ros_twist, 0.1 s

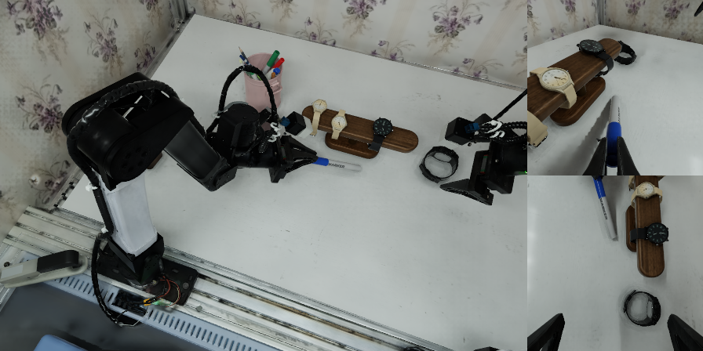R 335 -188 164, 22 57 -79, 97 -1 26, 94. L 324 63 73, 44 -85 -29, -88 -47 5, 11. Camera -100 14 714, 47 17 -87, 33 -94 -1

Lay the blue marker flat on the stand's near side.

right_twist: {linear: {x: 0.000, y: 0.000, z: 0.000}, angular: {x: 0.00, y: 0.00, z: 0.00}}
right_gripper: {position: 0.094}
left_twist: {linear: {x: -0.008, y: 0.020, z: -0.057}, angular: {x: 0.00, y: -0.03, z: 0.02}}
left_gripper: {position: 0.009}
